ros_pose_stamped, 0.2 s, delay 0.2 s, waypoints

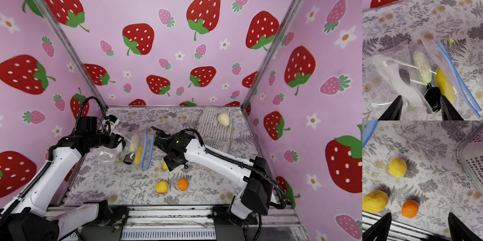R 216 -47 166, 24 -1 -97, 46 -88 12, 82. L 326 277 202, 59 -21 -78, -35 -94 -1, 50. Camera -51 -55 796, 64 0 -77, -1 -100 0
right_pose: {position: {x: 0.2156, y: -0.0472, z: 0.1659}, orientation: {x: 0.962, y: 0.245, z: 0.118, w: 0.033}}
right_gripper: {position: 0.0822}
left_pose: {position: {x: 0.3262, y: 0.2767, z: 0.2017}, orientation: {x: 0.927, y: -0.167, z: 0.331, w: 0.056}}
left_gripper: {position: 0.0495}

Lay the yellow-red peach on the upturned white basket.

right_pose: {position: {x: 0.1975, y: -0.0272, z: 0.1502}, orientation: {x: 0.966, y: 0.227, z: 0.118, w: 0.050}}
left_pose: {position: {x: 0.3262, y: 0.2767, z: 0.2018}, orientation: {x: 0.928, y: -0.165, z: 0.328, w: 0.056}}
left_gripper: {position: 0.0496}
